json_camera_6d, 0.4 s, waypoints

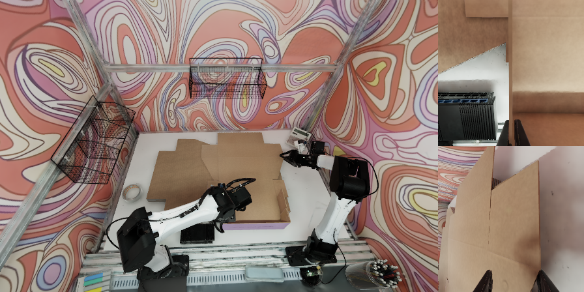R 369 63 1028, -66 -8 74, 63 48 61, 43. L 8 292 752, -4 46 89, 100 1 4, 4. Camera 887, 1 -64 -77
{"right": {"position": [0.369, 0.063, 1.028], "rotation": [0.405, -0.873, 0.270, 0.628, 0.481, 0.612], "gripper": 0.043}, "left": {"position": [0.008, 0.292, 0.752], "rotation": [-0.012, -0.890, 0.456, 0.999, 0.007, 0.039], "gripper": 0.004}}

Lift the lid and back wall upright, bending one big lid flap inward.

{"right": {"position": [0.370, 0.064, 1.031], "rotation": [0.415, -0.874, 0.254, 0.635, 0.478, 0.607], "gripper": 0.044}, "left": {"position": [0.005, 0.292, 0.752], "rotation": [-0.033, -0.887, 0.461, 0.999, -0.011, 0.052], "gripper": 0.000}}
